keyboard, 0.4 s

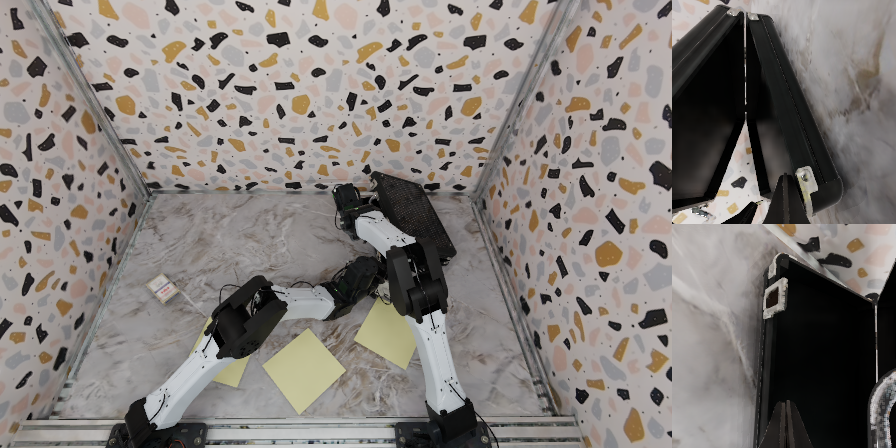R 121 821 692, 35 71 61, 79 -57 22, 0. L 168 845 548, 63 37 68, -22 93 -30, 0. Camera 887, 2 77 64, 100 -2 0

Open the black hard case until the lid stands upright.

R> a4 r15 k1 q2 j3 L> f2
